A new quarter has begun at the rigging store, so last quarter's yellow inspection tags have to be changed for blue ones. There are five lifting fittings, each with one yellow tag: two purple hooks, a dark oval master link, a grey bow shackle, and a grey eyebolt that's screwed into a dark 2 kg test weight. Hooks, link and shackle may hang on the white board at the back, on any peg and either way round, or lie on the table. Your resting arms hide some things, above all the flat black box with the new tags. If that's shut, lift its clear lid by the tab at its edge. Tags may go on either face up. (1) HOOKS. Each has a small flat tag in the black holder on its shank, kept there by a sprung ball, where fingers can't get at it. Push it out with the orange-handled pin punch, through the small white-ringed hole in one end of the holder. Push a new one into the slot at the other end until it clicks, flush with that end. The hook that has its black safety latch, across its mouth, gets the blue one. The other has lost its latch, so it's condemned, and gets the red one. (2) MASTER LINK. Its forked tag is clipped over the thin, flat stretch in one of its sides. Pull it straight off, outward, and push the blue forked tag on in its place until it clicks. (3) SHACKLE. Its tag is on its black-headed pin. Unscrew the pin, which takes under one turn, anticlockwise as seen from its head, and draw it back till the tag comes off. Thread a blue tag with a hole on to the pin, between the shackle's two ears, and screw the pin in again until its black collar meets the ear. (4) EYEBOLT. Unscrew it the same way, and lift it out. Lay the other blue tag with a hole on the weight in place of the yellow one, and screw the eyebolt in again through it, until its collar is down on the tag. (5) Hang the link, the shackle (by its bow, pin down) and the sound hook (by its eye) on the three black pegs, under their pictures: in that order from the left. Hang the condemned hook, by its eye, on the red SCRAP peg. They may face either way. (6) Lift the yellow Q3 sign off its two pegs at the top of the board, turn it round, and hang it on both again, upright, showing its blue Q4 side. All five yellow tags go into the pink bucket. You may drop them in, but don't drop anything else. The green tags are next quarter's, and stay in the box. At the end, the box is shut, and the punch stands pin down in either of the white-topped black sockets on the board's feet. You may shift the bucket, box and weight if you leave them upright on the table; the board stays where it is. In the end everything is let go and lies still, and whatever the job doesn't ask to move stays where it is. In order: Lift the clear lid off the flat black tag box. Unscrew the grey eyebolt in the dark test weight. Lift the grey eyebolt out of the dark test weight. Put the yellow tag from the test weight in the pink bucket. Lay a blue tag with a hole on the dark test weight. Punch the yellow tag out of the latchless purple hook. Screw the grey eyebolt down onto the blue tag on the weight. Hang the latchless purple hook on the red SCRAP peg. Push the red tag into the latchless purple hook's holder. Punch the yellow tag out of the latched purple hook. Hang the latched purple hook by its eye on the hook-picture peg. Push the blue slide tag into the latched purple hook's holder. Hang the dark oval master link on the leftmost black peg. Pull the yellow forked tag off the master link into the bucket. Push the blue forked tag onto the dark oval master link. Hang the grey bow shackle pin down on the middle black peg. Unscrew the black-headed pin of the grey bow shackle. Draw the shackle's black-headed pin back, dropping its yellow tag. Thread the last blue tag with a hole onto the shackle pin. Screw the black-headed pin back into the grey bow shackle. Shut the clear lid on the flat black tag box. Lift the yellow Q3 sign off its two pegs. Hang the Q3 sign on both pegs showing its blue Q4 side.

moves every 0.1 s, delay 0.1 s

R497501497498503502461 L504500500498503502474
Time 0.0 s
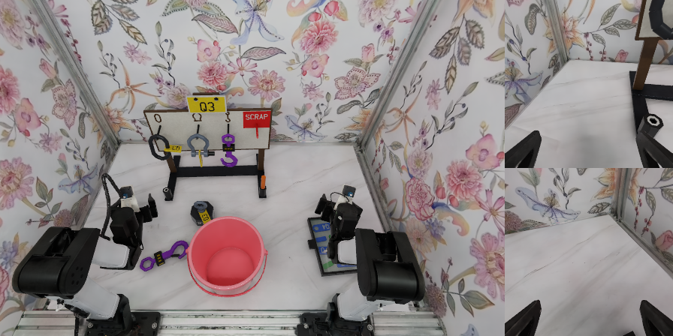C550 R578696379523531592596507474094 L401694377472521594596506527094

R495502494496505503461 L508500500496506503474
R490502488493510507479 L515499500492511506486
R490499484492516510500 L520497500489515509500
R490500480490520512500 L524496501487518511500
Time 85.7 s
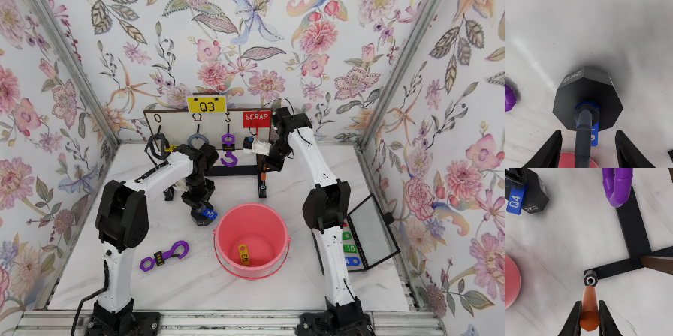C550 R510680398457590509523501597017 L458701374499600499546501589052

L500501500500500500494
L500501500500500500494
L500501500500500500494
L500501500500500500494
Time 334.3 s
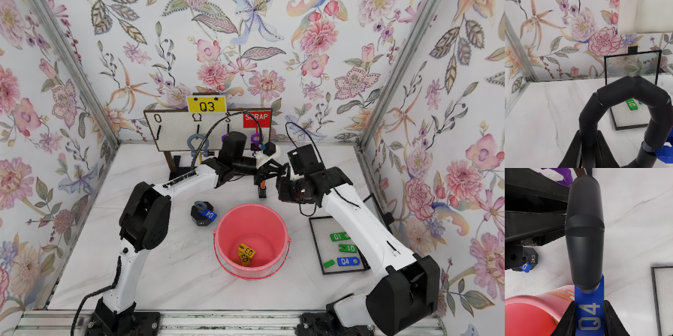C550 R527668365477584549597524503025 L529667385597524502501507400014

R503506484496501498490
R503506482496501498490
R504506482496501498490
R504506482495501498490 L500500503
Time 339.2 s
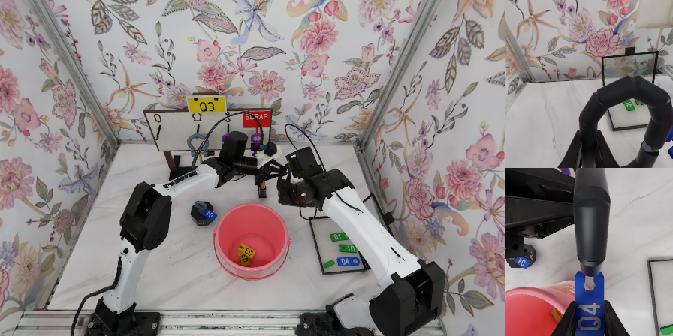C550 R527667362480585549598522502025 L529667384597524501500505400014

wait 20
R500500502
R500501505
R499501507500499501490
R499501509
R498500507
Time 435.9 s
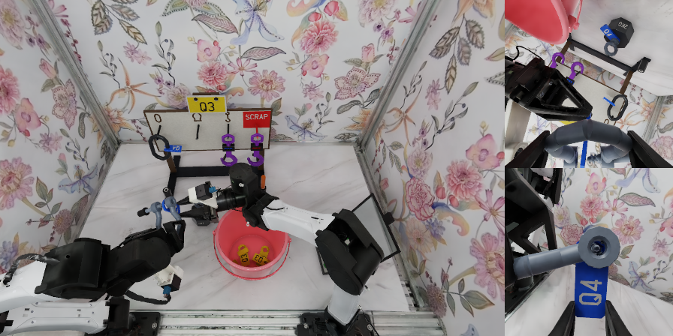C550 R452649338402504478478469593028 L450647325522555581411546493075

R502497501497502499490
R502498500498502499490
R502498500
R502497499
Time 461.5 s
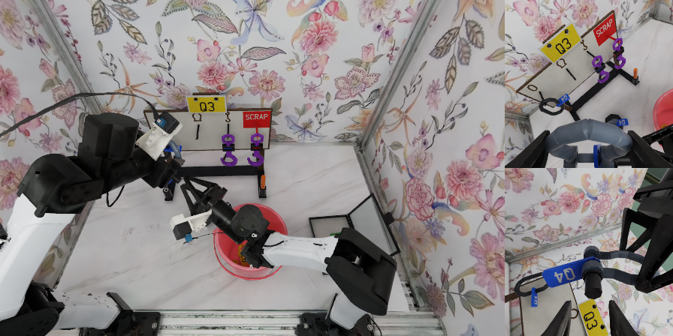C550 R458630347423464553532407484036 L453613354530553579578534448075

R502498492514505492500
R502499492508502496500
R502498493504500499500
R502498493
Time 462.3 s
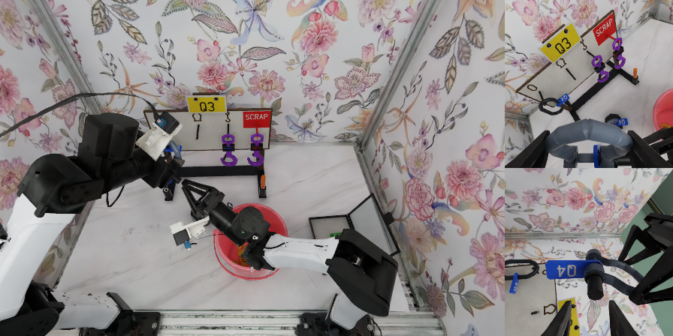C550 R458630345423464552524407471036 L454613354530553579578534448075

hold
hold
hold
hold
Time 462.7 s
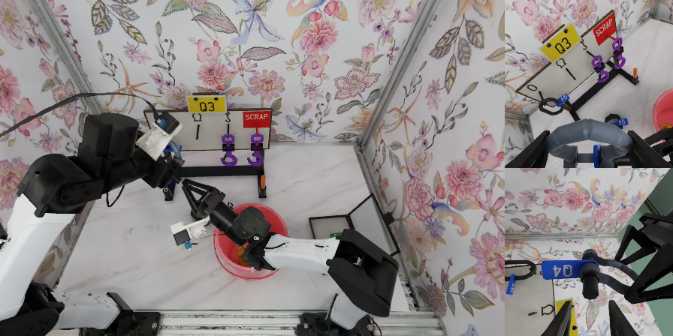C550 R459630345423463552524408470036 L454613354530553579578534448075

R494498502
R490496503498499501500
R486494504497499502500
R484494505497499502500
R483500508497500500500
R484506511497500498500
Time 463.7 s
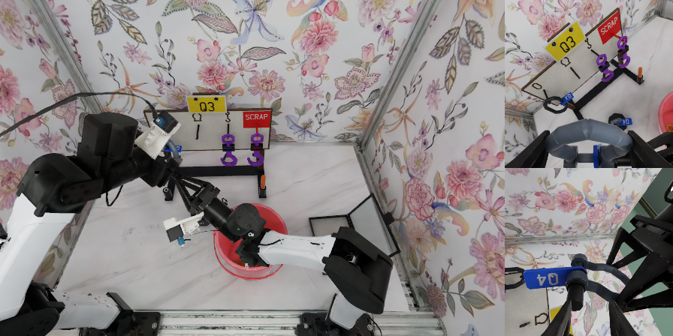C550 R455625346424460550528409471036 L452613355527553580579536450075

R491508509497501497500 L504501498
R491507509497501497500 L504501498
R491507509497501497495 L504501499
R491507507497501498495 L505501498
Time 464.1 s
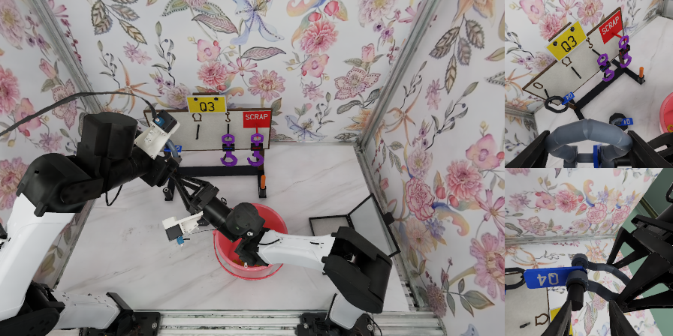C550 R454625346423461551528408471034 L451613355525553581579536451075

R494507505498501498495 L507501497499503498490
R496506504498501498495 L508501497499504498490
R497505505498501499495 L508501497499504498490
R497504505499501499495 L508501496499504498490
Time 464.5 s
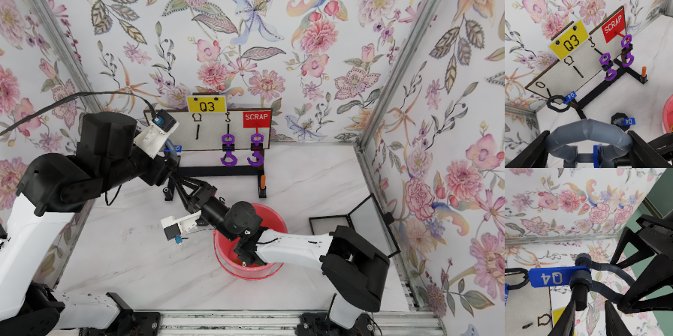C550 R454626347423462551527408472026 L451613356525553581579537452075

R497503504499501499495 L508501496499503498490
R497503503499500499495 L508502496498503497490
R498502502499500499495 L508501497498503497490
R498501502499500500495 L508502497498503497490
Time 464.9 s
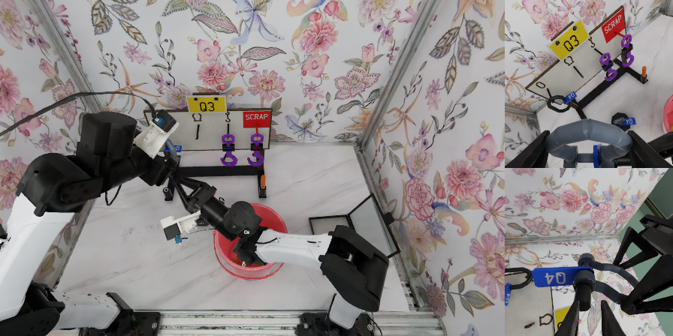C550 R453627347423463552526407473019 L451613356525553581579537451075

R498500502500500500495 L508502496498503497490
R498500501500500500495 L508502497498503497490
R499499501500500500495 L508502497498503497490
R499498500500500500495 L508502497498503497490
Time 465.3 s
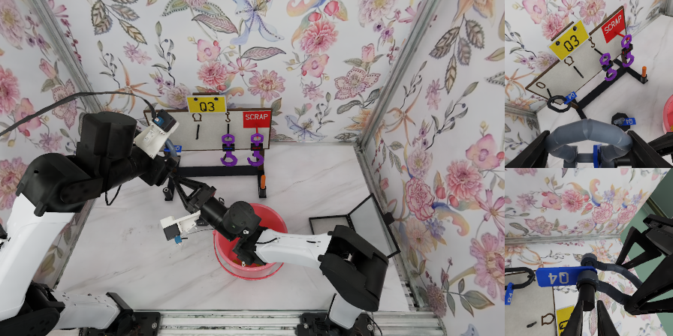C550 R453628347423464552526407473012 L451613356525553581579537452075

R499498501500500501495 L508502496498503498490
R499497500501500501495 L508502496498503497490
R499496501501500501495 L508502496498503498490
R500495500 L508503496498503498490
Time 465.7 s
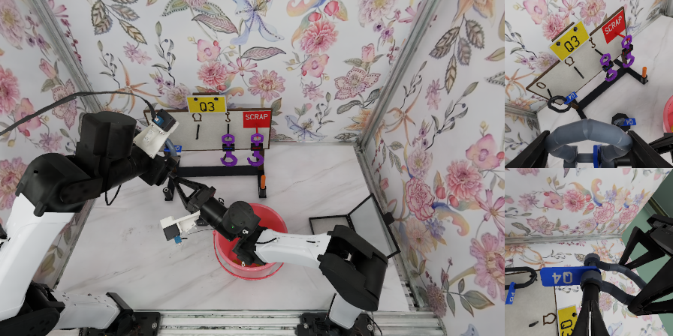C550 R453628348422465552525407474000 L451612356525552581579537452075

R500494499 L508503496498503498490
R500495499 L508503496498503498490
R500495499 L508503496498503498490
R501495500490494510500 L508503496498503498490
R500495500478489518500 L508503496498503498490
R500495500469484524500 L508503496498503498490
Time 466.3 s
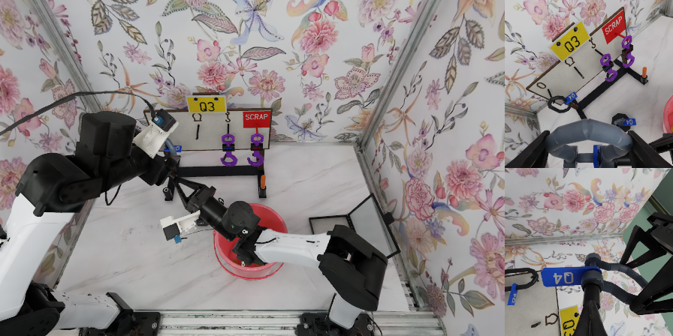C550 R453628348423464552531407482000 L451612356525552582579537452075

R500495499464481528500 L508503496498503498490
R500495500461480529500 L508504496498503498490
R500495500460479530500 L508504496498503498490
R500495500459479531500 L508504496498503498490
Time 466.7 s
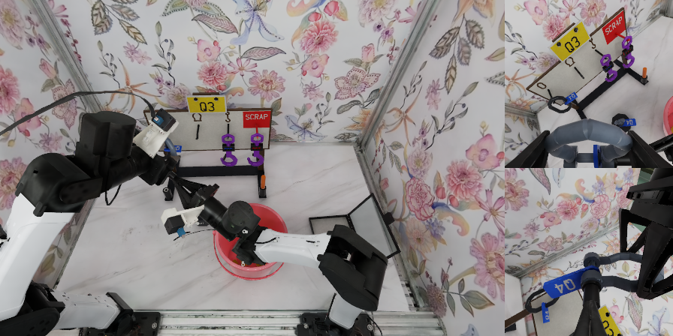C550 R453627348423464553553418521000 L451612356525552582579537452075

R500496499459479531500 L508504496498503498490
R499496499459479531500 L508504496498503498490
R499496500459479531500 L508504496498503498490
R500496500458479531500 L508505496497504498490
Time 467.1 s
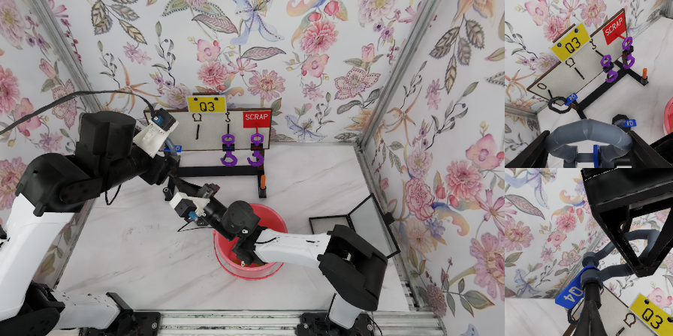C550 R453627348424463553564452559000 L451612356525551582580537452075

R500496500458479531500 L507505495497504498490
R500496500458479531500 L508506495497504499490
R500496501459479531500 L507506495497504499490
R500496501459479531500 L507507495496503499490
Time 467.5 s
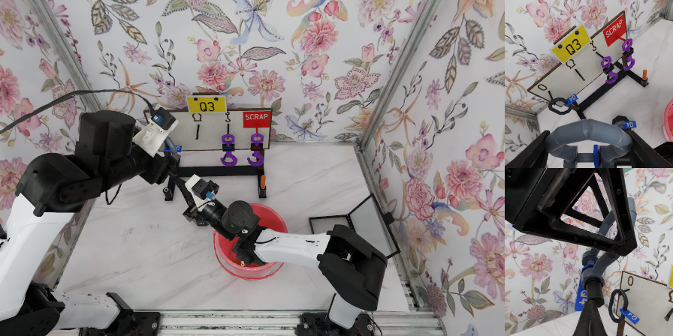C550 R453627348424463554558499581000 L451611356526551582580537452075

R500496500459479531500 L507507494496503499490
R499496500459479531500 L506508494496503499490
R500496500459479531500 L506508494496503499490
R500495500459479531500 L506508494496503499490
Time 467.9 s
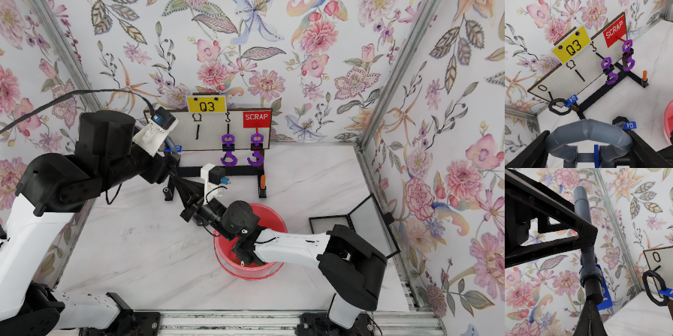C550 R453627349424464554536546581000 L451611356526550583580537453075

R500495500459479531500 L506508494496504499490
R500495500459479531500 L506508494496504499490
R500495500459479531500 L506509494496504500490
R500495500459479530500 L506509494496504500490
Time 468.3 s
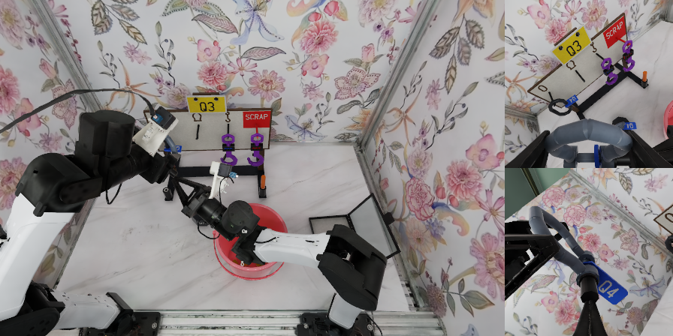C550 R454627349424464555503582558000 L451611357526550583580537453075

R499495500459479530500 L506509494495503500490
R500496501459479530500 L506509493495503500490
R499496500459480530500 L506509493495503500490
R499497501459480530500 L506510494495503500490
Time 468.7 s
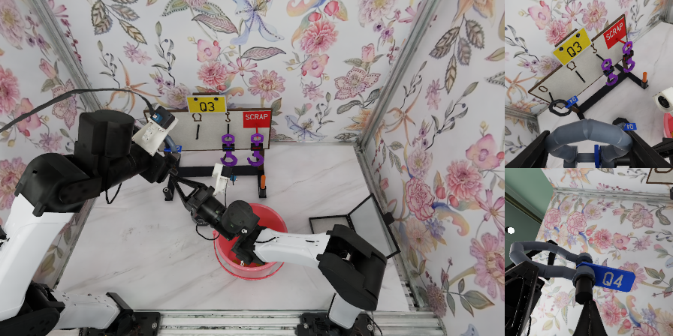C550 R453627349424465555470594518000 L451610357526550583580537453075

R499497501459480530500 L506511494495503500490
R500497501471485522500 L506511494495503500490
R500497501482491514500 L506511493495504500490
R500497501492496507500 L506511493495504500490
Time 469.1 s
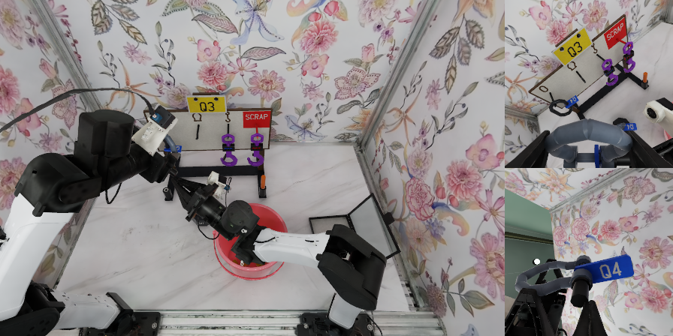C550 R453628349424465554449584482000 L451610357526549583580537453075

R500497500497498504500 L506511493495504500490
R500497500 L506511493495504500490
R500496500 L506511493495504500490
R500496500 L506511493495504500490
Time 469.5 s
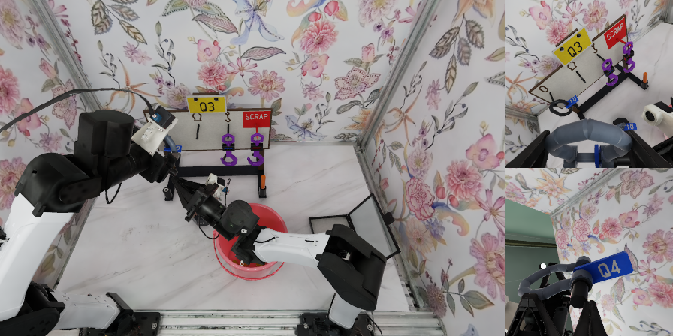C550 R453628349423465554447582478000 L451610357526549583580537453075

R500497500 L506511493495504500490
R500496500 L506511493495504500490
R500497500 L506511493495504500490
R500497500 L506511493495504500490
R500497500 L506511493495504500490
R500497500 L506511493495504500490
R500497500 L506511493495504500490
R500497500 L506511493495504500490
R500497500501501500536 L506511493495504500490
R500497501501501500536 L506511493495504500490
R501494500502501501523 L506513493494504501490
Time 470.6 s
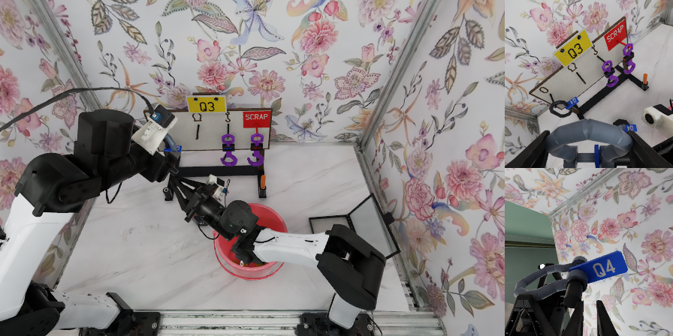C550 R452630349422468554449583476035 L452609357527548584581537454075

R504488500503501503500 L504516491493504502490
R504488500503501503500 L504516491493504502490
R504488500503501503500 L504516491493504502490
R507490496503501503500 L504516491493504502490
R510492493503500503500 L504516491493504502490
R511492493503500503500 L504516491493504502490
R514494492503501503500 L504516491493504502490
R516495490503501503500 L504516492493503502490
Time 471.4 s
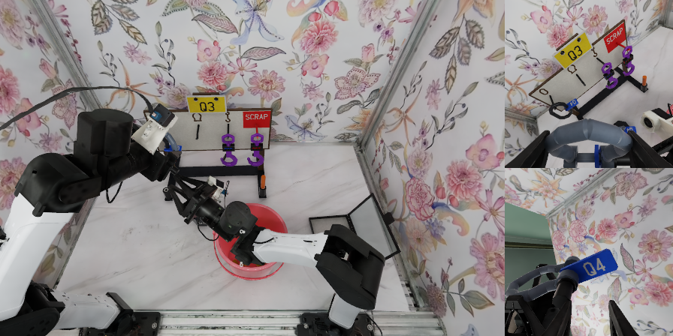C550 R452630349422468554449583476035 L452609357528548583580536452075

R517495490503501503500 L503514493494502502490
R518493491503501503500 L501511495495501502490
R519491493503502503500 L499507497497500501490
R520490493503502504500 L499505498
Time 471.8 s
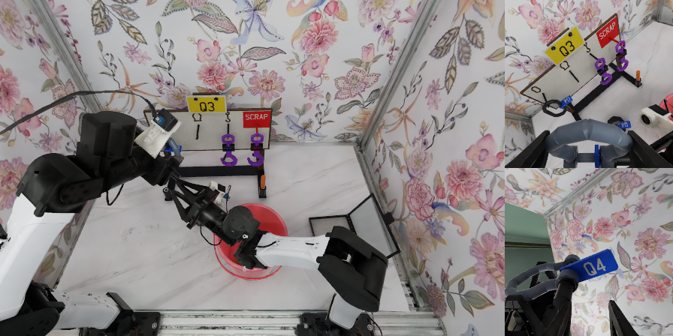C550 R454633346421469553451583475036 L453612355530553580579534448075

R518489494504502504500 L498502500
R516487495522510492500 L497499501
R515485496540518480500 L496496503
R514485496555525470500 L496495503503498500490
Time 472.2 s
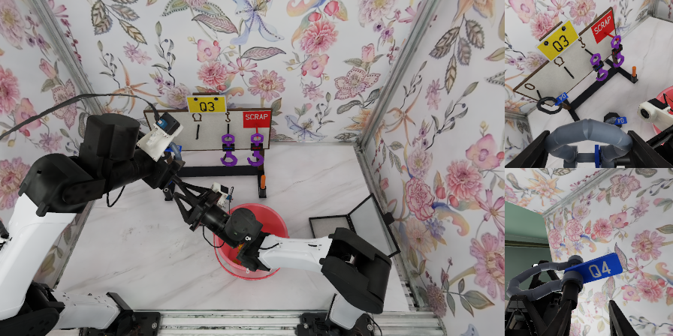C550 R455634346422470554457589487036 L454614354530555578578533447075

R514484496563529464500 L497494504503498500490
R513485495567531461500 L497494504503498500490
R512486494569531459500 L498494504503498500490
R511487494570531458500 L498494505503498500490
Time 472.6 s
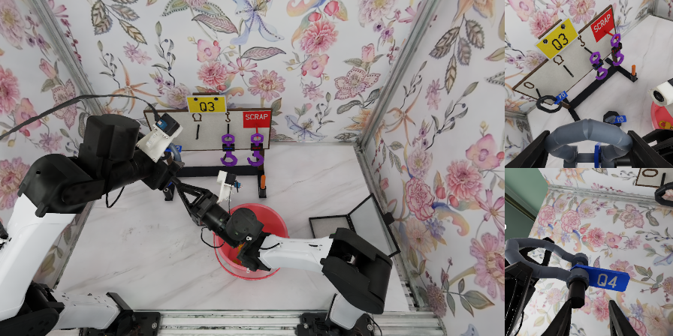C550 R456632346423468555495589546036 L453615354530556578578533447075

R511489494570532457500 L498494505503498500490
R510489494570532456500 L497494505503498500490
R510490494570532456500 L496494505504498500490
R510491494552523468500 L496494505504498500490
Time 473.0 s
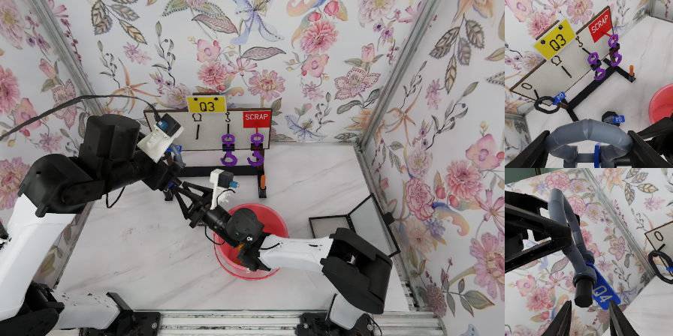C550 R456631346424466555542537582036 L454615353531555577577532446075

R510491494534515481500 L497494505503498501490
R510491494519508491500 L497497503
R510491494512504496500 L497498502
R510491494508502499500 L498498501
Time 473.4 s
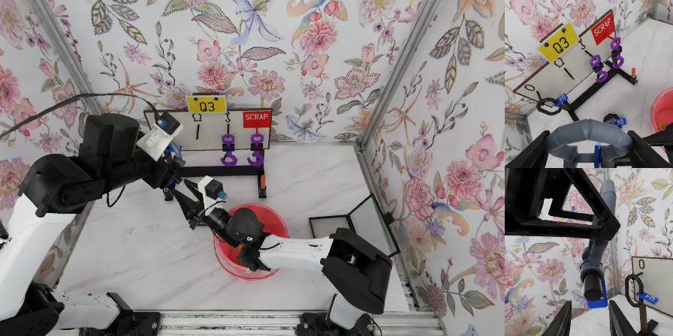C550 R456631346424465555555509583036 L454614354530554579578533447075

R510491494506501500500 L499498501
R508493494504500501500
R505497497
R501502499
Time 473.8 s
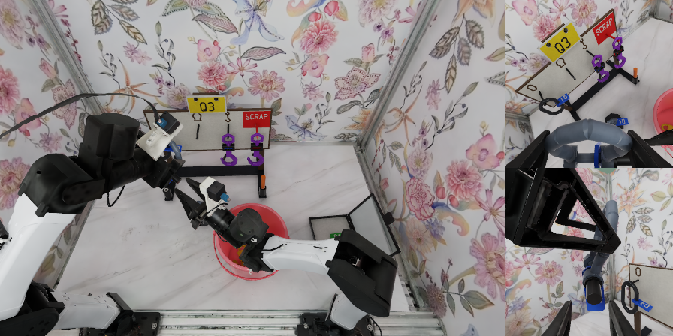C550 R458627344425462553556504583036 L454613354530554579578534448075

R500504500
R500503501
R500502501
hold
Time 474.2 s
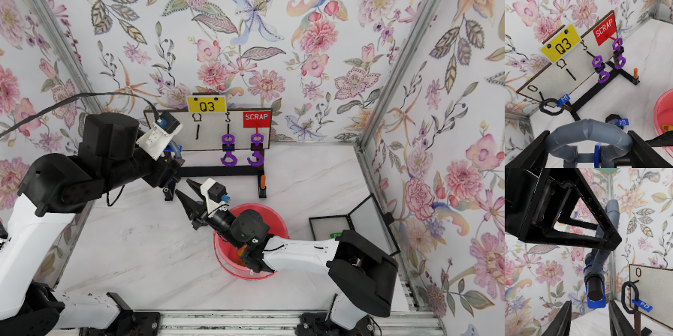C550 R459628344424462553556504583036 L454613354530553579578534448075

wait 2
R496498505
R493496509499499498500
R491495512
R489494512498498498500
R488498509498498498500
R486503508497498497500
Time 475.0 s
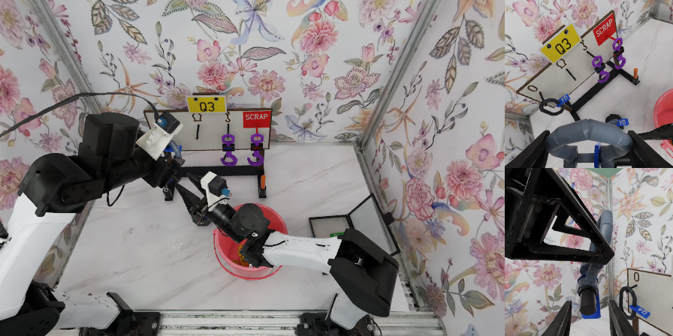C550 R458624346424461552556503583036 L454613354530553579578534448075

R484506508497499497500
R484505509497499497500
R486505508497499497500
R489505507497499498500
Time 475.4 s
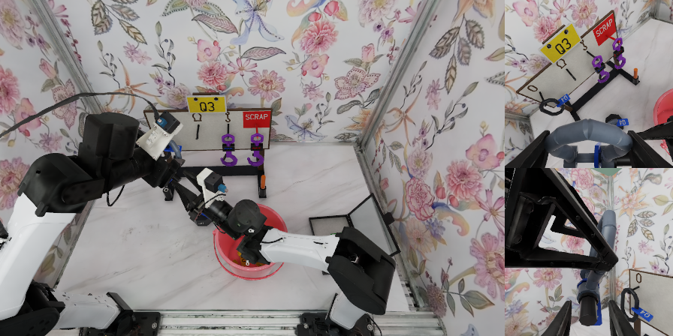C550 R456624348423462552555503583036 L454613354530553579578534448075

R491506505498500498500
R491506505
R492506505
R492505505498500498495
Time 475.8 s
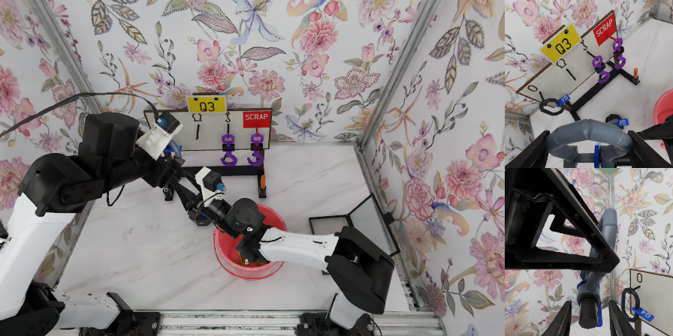C550 R455624348423463552555503583036 L454613354530553579578534448075

R494505504498500499495
R496503502498500499495
R498502501499500500495
R499500500500500500495
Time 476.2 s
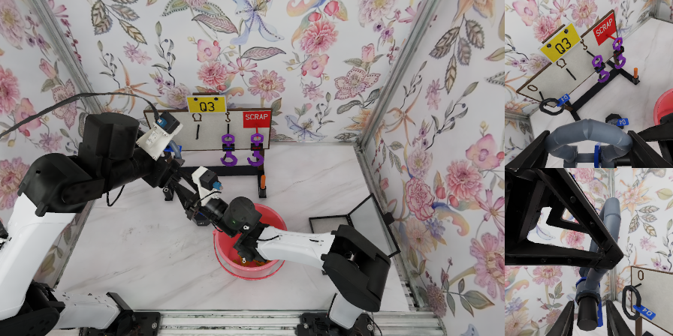C550 R454626349423465553555503583028 L453613354530554579578534448075

R500499500500500500495
R500499500500500500495
R500499500500500501495
R501499500500500501495
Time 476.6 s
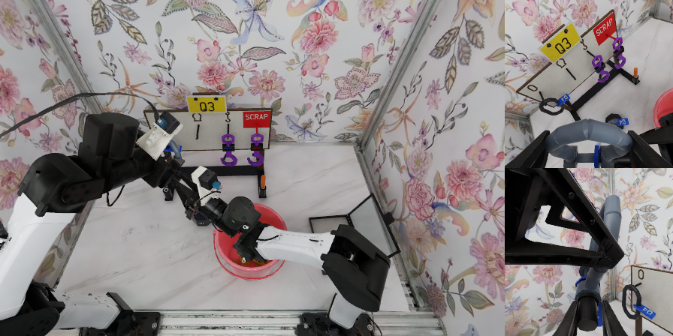C550 R454626349422465553555504583021 L453613354530554579578534448075

R500499499500500501495
R500499499500500500495
R501499500500500500495
R501499501500500500495
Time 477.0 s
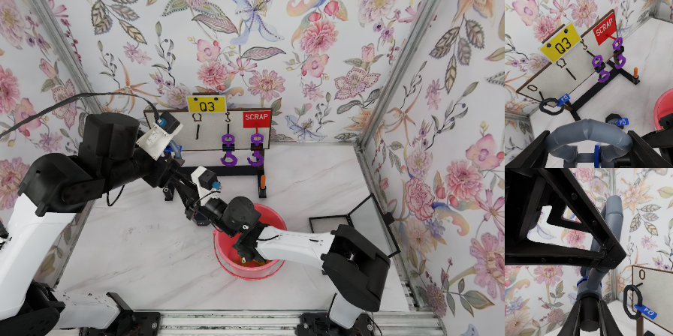C550 R453626349422465552554504584018 L453613354530554579578534448075

R501499500500500500495
R501499500489495508508
R501499500478490515500
R500499500469486521500
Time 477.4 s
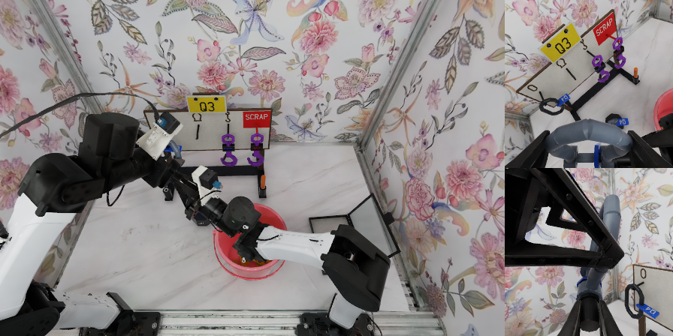C550 R454626349422465552551513585018 L453613354530554579578534448075

R500499500464483525500
R500498500462482526500
R500499500461482527500
R500499500460482527500
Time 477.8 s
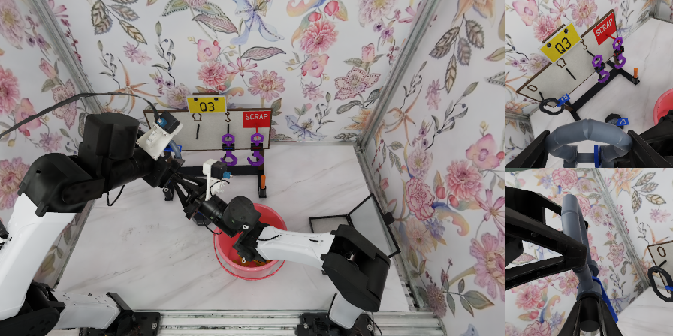C550 R454626349422465553531552580018 L453613354530554579578534448075

R500499500460481527500
R500498500460481528500
R500499500459481528500
R500498500459481528500
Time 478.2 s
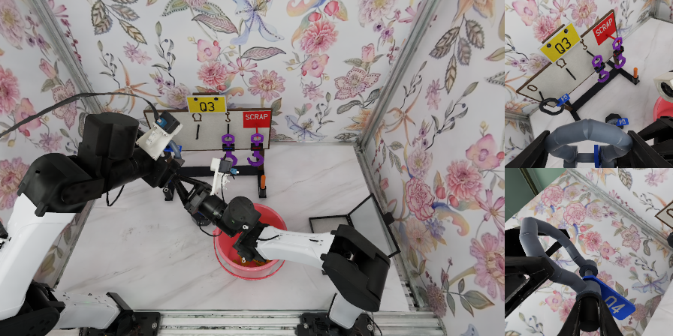C550 R454626350422466553502583556018 L453613354530554579578534447075

R500500500500500500500
R500500500500500500500
R500500500504502497500
hold
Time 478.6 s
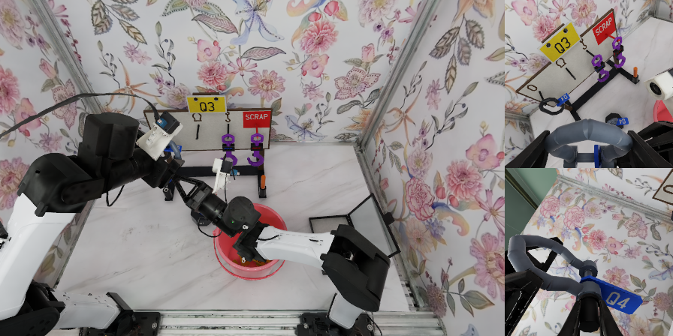C550 R454627350422466553494588547018 L453613354530554579578534447075

hold
R500500500501500500523
R500500500501500500523
R500500500501500500513
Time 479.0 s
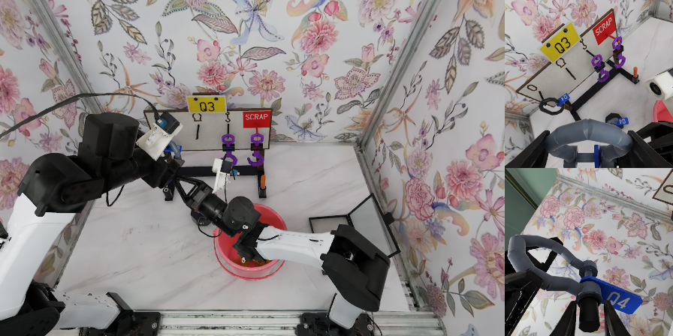C550 R454627350422466553494588547040 L453613354530554579578534447075

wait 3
R505502496
R509504491
R520509485500500499500
R530513480
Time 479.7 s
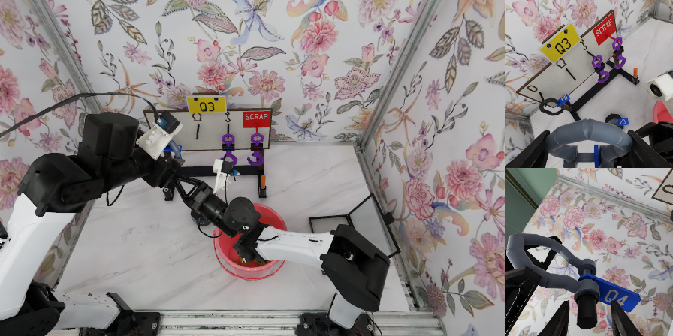C550 R455630349422468553495589546040 L454613354530553579578534447075

R542507482497505498515 L500504509501497498490
R547506488494509496515 L499506519502494495490
R535502493495508497509 L499506518502494495490
R531508498492508494500 L496510523503491493490
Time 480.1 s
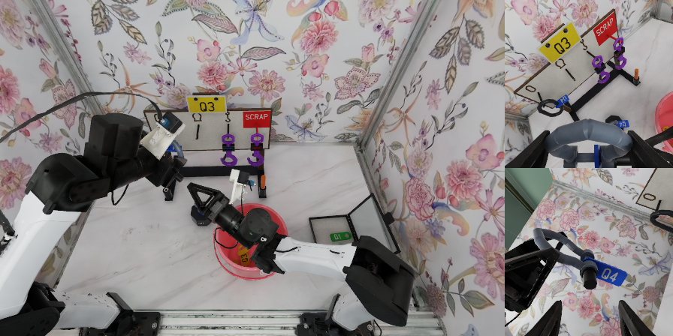C550 R468629345425470559498590544054 L454616358528554580580533450075

R528519503489509491500 L496515527505489491490
R531526504486510488500 L494521532505487490490
R534525504486511488500 L493523531506486489490
R535525504486512489500 L493519529508487487490
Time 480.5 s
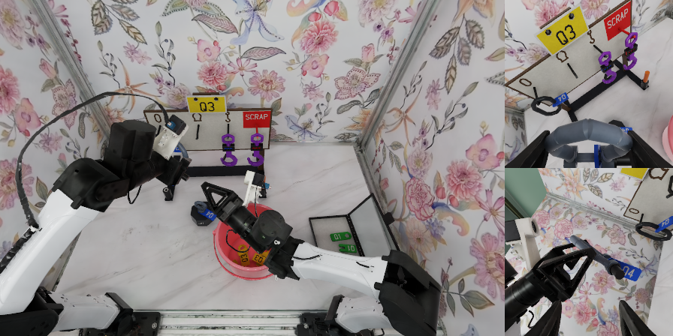C550 R476630345429478567506593537055 L454627366522553582586529458075

R536529505485512488500 L493519527509487487490
R526530505487509489500 L493506519509490489490
R527530505487509489500 L494505519509490489490
R528530504486510489500 L495509520510489488490
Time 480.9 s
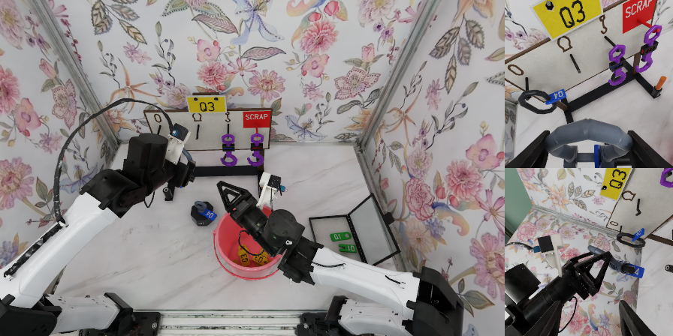C550 R484632346434490575516595527055 L453637373518549586591524467075

R534528503485511489500 L493520523509488488490
R528522502489509491500 L493515518507490491490
R529520502489509491500 L495511521507489491490
R530519502488510491500 L498511526508488489490
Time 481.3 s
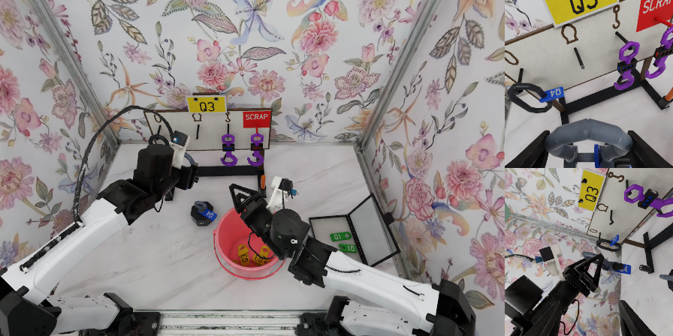C550 R492638347441503581526595515055 L452645377514544589595518476075

R536517502487511491500 L499524531507487489490
R529509501490509494500 L499523524504490492490
R531511501490509494500 L501516528505489492490
R532515501489510492500 L504506534507488490490
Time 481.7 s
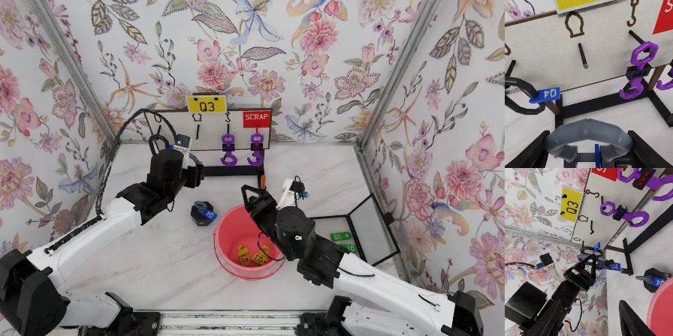C550 R500641348449514585533594504055 L453655385508541591598512485075

R537516501488512491500 L507506540508486488490
R544515500486514490500 L509502539507487489490
R549517500484515489500 L509490536507488489490
R541517499487512491500 L506479526508491491490
